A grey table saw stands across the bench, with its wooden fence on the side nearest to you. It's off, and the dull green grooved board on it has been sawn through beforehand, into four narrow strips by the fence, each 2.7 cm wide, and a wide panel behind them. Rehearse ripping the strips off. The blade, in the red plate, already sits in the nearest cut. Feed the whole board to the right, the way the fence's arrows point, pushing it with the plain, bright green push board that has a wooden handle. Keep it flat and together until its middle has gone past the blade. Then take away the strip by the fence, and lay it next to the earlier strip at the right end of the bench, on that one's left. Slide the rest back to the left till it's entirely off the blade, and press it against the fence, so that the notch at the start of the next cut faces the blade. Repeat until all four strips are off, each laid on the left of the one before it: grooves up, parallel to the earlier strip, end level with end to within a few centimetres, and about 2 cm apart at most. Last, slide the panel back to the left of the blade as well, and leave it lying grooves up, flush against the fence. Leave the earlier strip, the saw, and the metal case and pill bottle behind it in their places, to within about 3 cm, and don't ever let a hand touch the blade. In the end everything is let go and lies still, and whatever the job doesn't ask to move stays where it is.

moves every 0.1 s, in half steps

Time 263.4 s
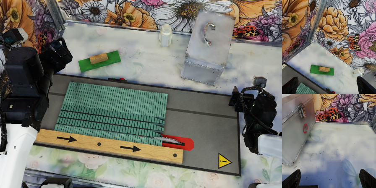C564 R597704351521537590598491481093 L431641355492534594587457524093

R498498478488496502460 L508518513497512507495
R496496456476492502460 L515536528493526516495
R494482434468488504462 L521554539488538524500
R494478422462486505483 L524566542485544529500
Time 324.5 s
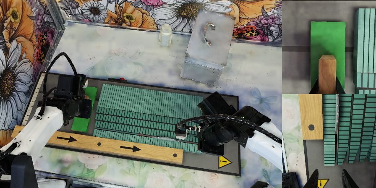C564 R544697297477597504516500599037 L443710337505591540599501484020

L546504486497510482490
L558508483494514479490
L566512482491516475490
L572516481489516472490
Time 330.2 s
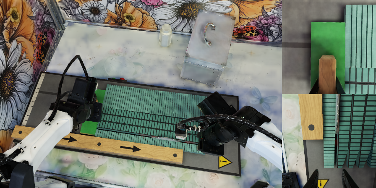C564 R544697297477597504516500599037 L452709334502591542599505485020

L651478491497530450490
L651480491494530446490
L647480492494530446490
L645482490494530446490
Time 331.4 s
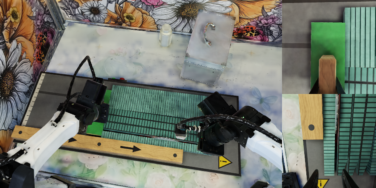C564 R544697297477597504516500599037 L458708334502590543599505485020

L645486484490532447490
L645484484490534447490
L647484482490534447490
L645484482490534447490
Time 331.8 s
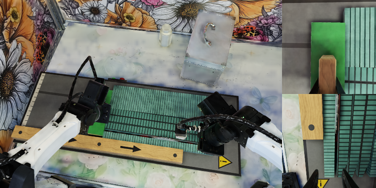C564 R544697297477597504516500599037 L459708333502590544599505485020

L647486482490534447490
L645486482490534447490
L641486483490534447490
L640486485490536447490
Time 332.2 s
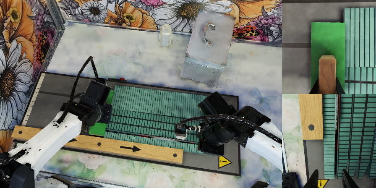C564 R544697297477597504516500599037 L460708333502590544599505485020

L640486485490536447490
L640486485490536447490
L640486485490536447490
L640486485490536447490
L640486485490536447490
L640486485490536447490
L640486485490536447490
L640486485490536447490
L640486485490536447490
L640486485490536447490
L640486485490536447490
L640486485490536447490
L640486485490536447490
L500500500500500500490
hold
L506500499
L508500499
L505506505495502493490
L500512512490502490490
L504512509490504490490
L506508509493504493490
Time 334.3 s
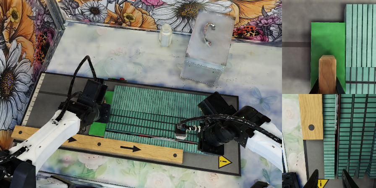C564 R544697297477597504516500599037 L459710333506591540599500485020

L510500510
L508498511
L508498511
L508498511
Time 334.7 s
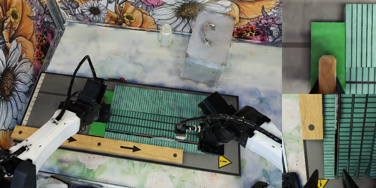C564 R544697297477597504516500599037 L460710333506592540599500484020

L528500509501508492490
L548500506501516486490
L560498504500522478490
L572494503501528471490
L591488500502536465490
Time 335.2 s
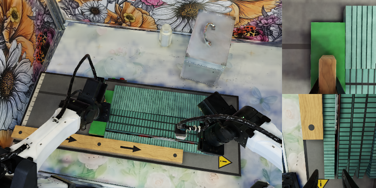C564 R544697297477597504516500599037 L460710334506592539599500484020

L609484499501542459490
L614484500503544459490
L616482499503546459490
L619482495501532459490
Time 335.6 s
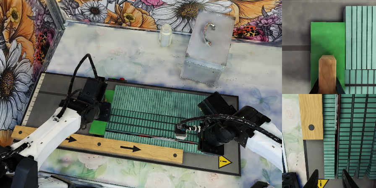C564 R544697297477597504516500599037 L460710334507592539599500483020

L623482492501516459490
L626482489499502460490
L630482487496490456490
L632484486495480452490
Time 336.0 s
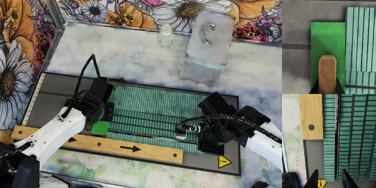C564 R544697297477597504516500599037 L462710334501591541599504490020

L633484484495472448490
L628484489497496450490
L625482496499522449490
L622480500501544451490
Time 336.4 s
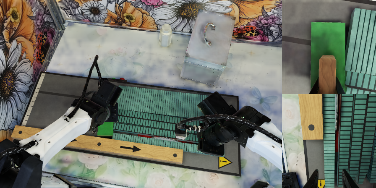C564 R544697297477597504516500599037 L464710333497591541600503500020

L626478502504560453490
L629478503504572453490
L629476503506578452490
L628476499504550453490
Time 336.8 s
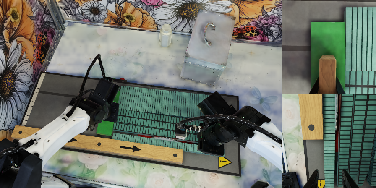C564 R544697297477597504516500599037 L466710334505592539599501484020

L629476493502522455490
L632476488500502455490
L634478486498490456490
L634478486496478454490
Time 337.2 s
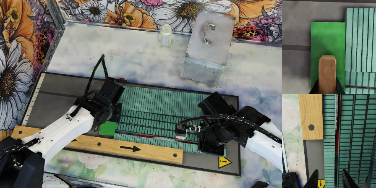C564 R544697297477597504516500599037 L468710333501591541599503490020

L635480484495468448490
L634480490497492448490
L627476495501520447490
L624474500503544451490
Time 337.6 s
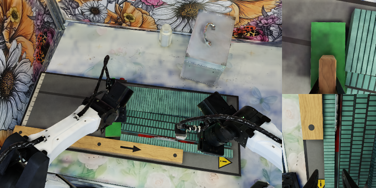C564 R544697297477597504516500599037 L471710332497591540600503501020

L627474504505560450490
L631472505507574450490
L631470503508580452490
L631472497506552452490
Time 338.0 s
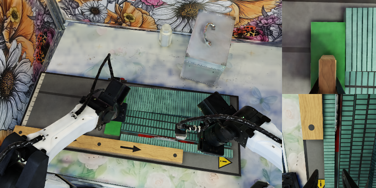C564 R544697297477597504516500599037 L474710334506592539599500484020

L628472491504522455490
L628474487502498455490
L629474485500484455490
L631476484498474454490
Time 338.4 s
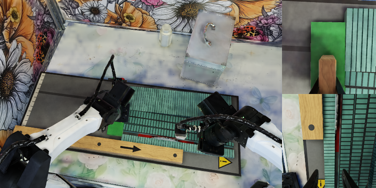C564 R544697297477597504516500599037 L475710333502591540600502491020

L633478484495464450490
L636476490497490448490
L635472496503520447490
L632470501505546448490
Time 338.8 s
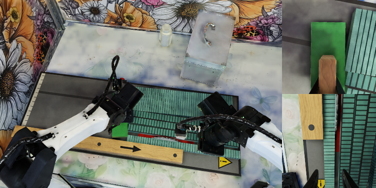C564 R544697297477597504516500599037 L477710332496592540600503502020

L635468504507562448490
L637468506509574448490
L635466504509580450490
L636466498509552450490
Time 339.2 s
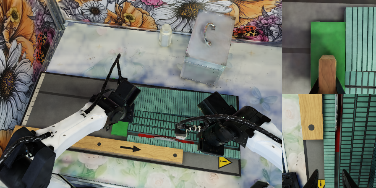C564 R544697297477597504516500599037 L480710333506592538599500485020

L634468490506522452490
L634470486504498453490
L633472484500482453490
L635472482497472452490
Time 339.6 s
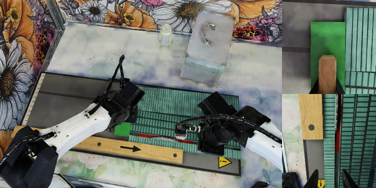C564 R544697297477597504516500599037 L482710332502592540600502491020

L637474481495462450490
L633476484496474446490
L630474489500486445490
R492516501 L601484494502496455490
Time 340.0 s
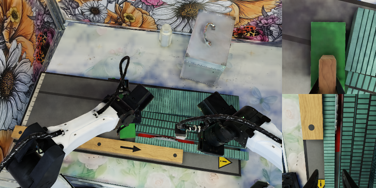C564 R544697297477597504516499599037 L483710331495592539600502507020

R482534503 L571490499503502469490
R480552504 L541494501503500481490
R485558505 L518496499503498491490
R489540508 L514496499503496491490
